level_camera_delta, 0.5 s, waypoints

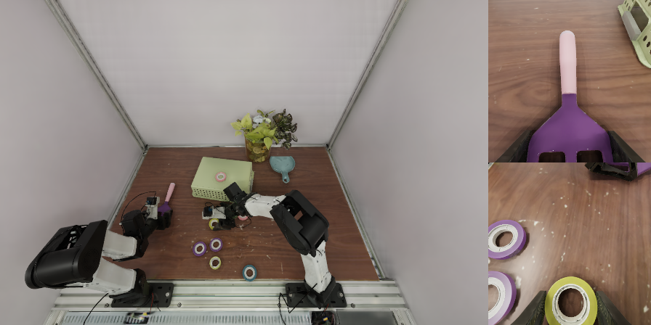R -141 773 309, -73 67 -15, -20 0 98, 48. L -394 783 371, 7 53 85, 100 0 -8, 73. Camera 796, -1 76 65, 100 1 0

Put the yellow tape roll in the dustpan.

R540448512499507498456 L500500500500500500459
